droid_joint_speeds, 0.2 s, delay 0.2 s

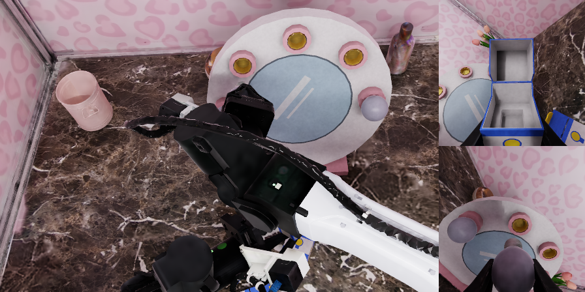R joints 57 112 103 -24 49 -43, 391 73 272, 91 7 -40, 40 -33 85, 41. L joints -52 72 21 44 -2 52, 237 3 181, 62 -77 -15, -56 -31 -77, 46. Camera 4 1 856, 47 15 -87, 7 -99 -13

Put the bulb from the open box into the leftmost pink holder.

[-0.02, 0.03, 0.01, 0.06, -0.02, -0.03, 0.61, 0.00, 0.00, 0.00, 0.00, 0.00, 0.00, 0.52]
